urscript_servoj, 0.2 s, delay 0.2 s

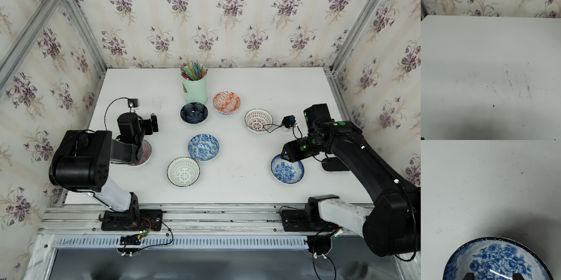R joints 7 64 43 -55 -16 -12, 203 -229 95, 22 30 -93, 40 -90 -20, 28. L joints -2 90 21 46 -8 0, 386 317 81, 92 12 -38, 11 -99 -5, 90. Camera -179 29 818, 52 1 -85, 0 -100 -1
servoj([0.1146, 1.1131, 0.7564, -0.9593, -0.2708, -0.2141]) # right
rq_move(176) # right
servoj([-0.0306, 1.5697, 0.3751, 0.7990, -0.1348, -0.0042]) # left
rq_move(0) # left

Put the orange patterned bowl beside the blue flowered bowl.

servoj([0.3118, 1.2902, 0.8926, -0.8072, -0.1380, -0.1345]) # right
rq_move(177) # right
